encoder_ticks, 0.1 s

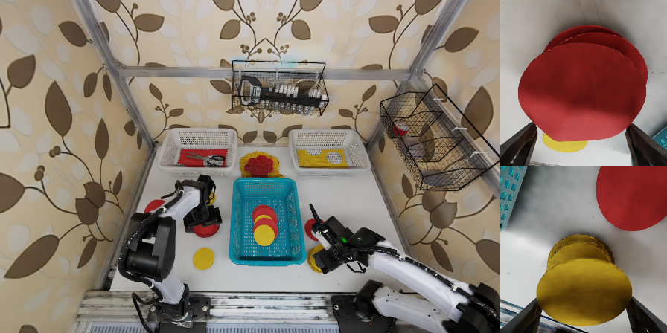R joints 38 61 36 -56 3 9, 145 -202 67, 16 6 -99, 47 -88 2, 80. L joints -12 97 63 -60 1 -29, 267 244 55, -7 -1 -100, 29 -96 -1, 87. Camera -99 76 900, 62 -1 -79, -1 -100 0
2476,2737,2457,1415,2087,2153,80,1915,3152,2767,1360,2055,1715,87

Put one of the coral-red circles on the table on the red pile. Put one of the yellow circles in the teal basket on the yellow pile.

2473,2742,2435,1460,2072,2148,76,1915,3158,2772,1374,2058,1713,84
